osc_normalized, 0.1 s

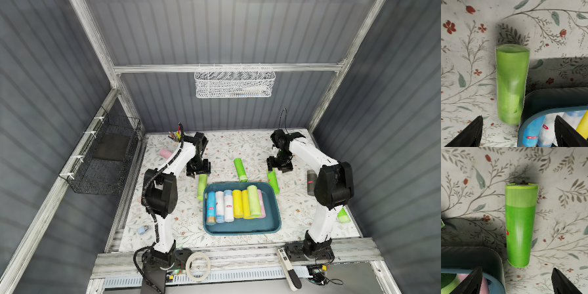R 352 -226 113, 0 1 -100, -4 -100 -1, 72. L 346 160 116, -4 -12 -99, 1 -99 12, 68. Camera -124 90 908, 63 -4 -77, -6 -100 0

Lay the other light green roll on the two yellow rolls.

[0.000, 0.000, 0.000, 0.000, 0.000, 0.000, -0.48, 0.007, 0.032, -0.005, -0.003, 0.021, 0.002, -0.40]
